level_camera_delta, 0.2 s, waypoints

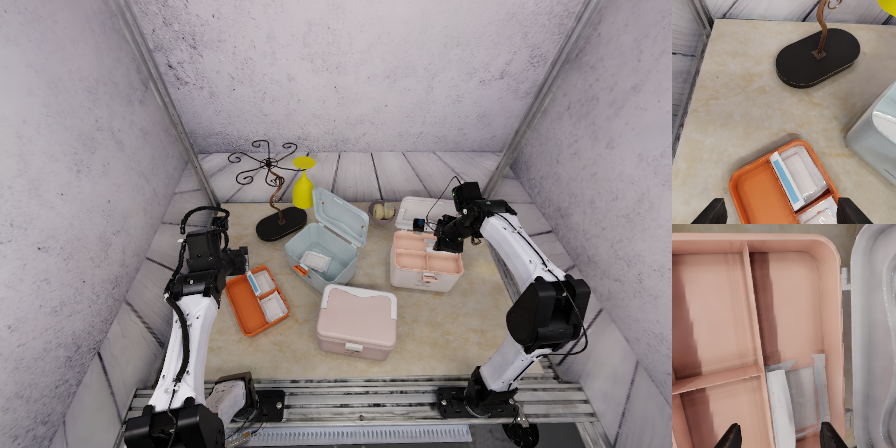R 318 701 529, -18 92 35, 21 -31 93, 46. L -280 655 446, -6 65 75, 100 0 8, 60. Camera 900, 1 76 65, 100 -1 0

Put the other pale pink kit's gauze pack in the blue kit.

R517502498495491498501 L500500500500500500501
